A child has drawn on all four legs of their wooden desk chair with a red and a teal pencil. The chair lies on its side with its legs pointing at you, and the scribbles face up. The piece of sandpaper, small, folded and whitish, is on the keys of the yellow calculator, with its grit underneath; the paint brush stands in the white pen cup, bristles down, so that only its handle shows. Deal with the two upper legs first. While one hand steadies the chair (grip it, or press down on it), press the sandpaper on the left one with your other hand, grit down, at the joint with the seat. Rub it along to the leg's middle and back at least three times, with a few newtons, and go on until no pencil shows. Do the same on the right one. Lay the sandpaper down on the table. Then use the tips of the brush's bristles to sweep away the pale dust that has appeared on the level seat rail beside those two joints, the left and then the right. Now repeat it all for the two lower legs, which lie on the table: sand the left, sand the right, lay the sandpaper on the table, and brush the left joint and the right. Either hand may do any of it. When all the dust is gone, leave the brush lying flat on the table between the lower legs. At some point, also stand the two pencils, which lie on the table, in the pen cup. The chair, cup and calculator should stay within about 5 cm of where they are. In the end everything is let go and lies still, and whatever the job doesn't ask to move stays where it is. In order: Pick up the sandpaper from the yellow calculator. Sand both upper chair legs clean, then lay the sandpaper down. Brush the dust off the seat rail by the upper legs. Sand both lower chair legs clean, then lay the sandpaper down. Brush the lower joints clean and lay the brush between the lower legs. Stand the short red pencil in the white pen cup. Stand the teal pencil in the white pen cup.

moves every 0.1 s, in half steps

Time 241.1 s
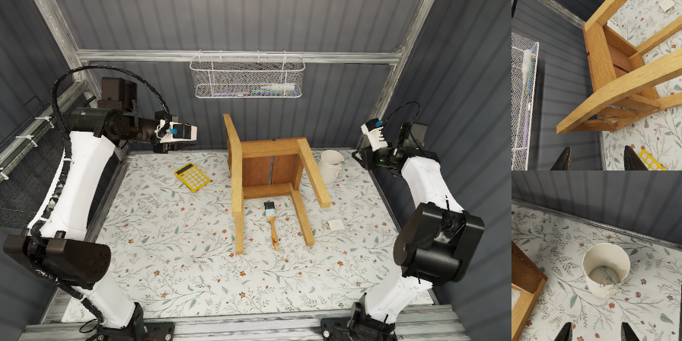C547 R588637402469557576592499539035 L461601377574549546495573432038

R500504500
hold
hold
hold
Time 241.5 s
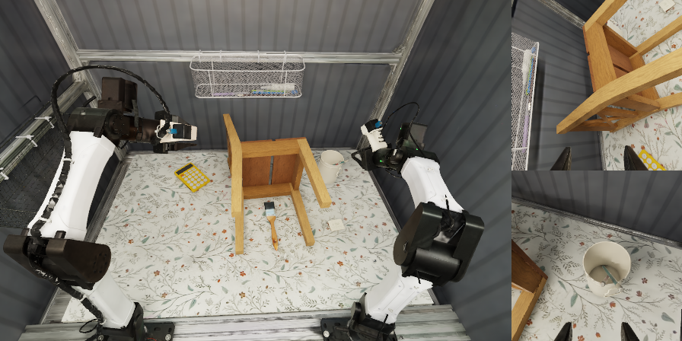C547 R588637401468558575592499539035 L461601377574549546495573432038

hold
hold
hold
hold
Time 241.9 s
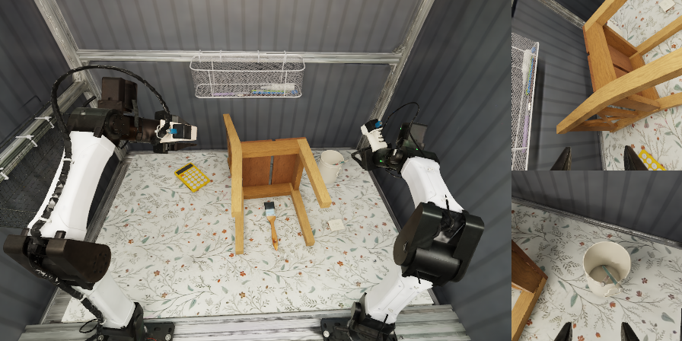C547 R588637401468558575592499539035 L461601377574549546495573432038

done
